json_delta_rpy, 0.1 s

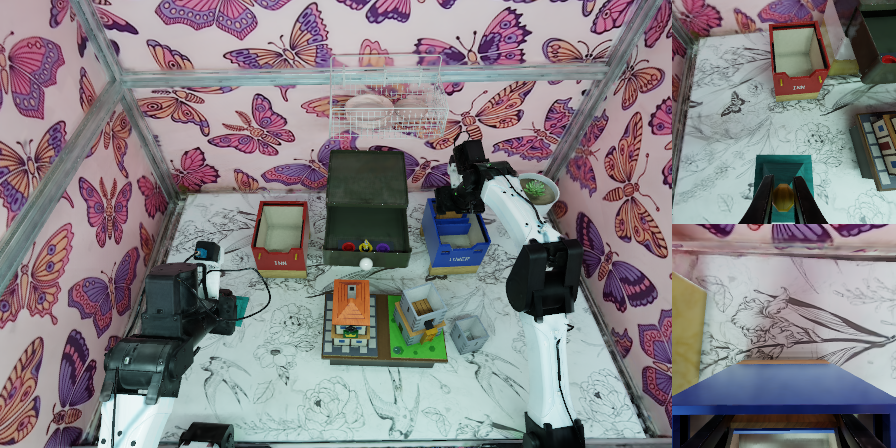R 569 -233 126, 44 2 -90, 4 -100 0, 69. L 233 281 274, 74 -9 -66, -13 -99 -1, 13. Camera -123 71 906, 64 0 -77, -1 -100 -1

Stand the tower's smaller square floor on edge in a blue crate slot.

{"right": {"position": {"x": 1.4, "y": 0.1, "z": -1.5}, "rotation": {"roll": 0.2, "pitch": -0.3, "yaw": 0.1}, "grip": 0.62}, "left": {"grip": 0.07}}
